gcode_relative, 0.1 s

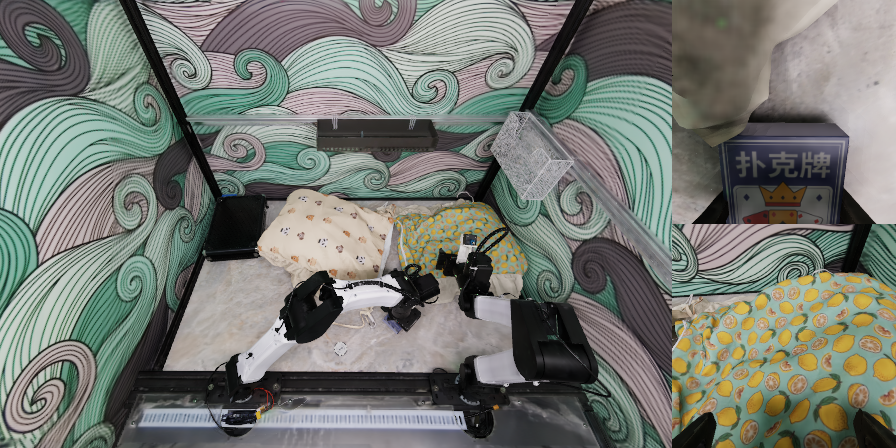R 377 -342 114, 93 -14 -35, -14 -99 2, 93. L 200 -146 14, 14 -14 -98, -73 -68 0, 59. Camera -153 45 866, 66 1 -75, 1 -100 -1

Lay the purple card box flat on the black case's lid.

T2 G91 G1 X-1.5 Y2.3 Z17.9 A0.6 B0.5 C0.0 S56.8
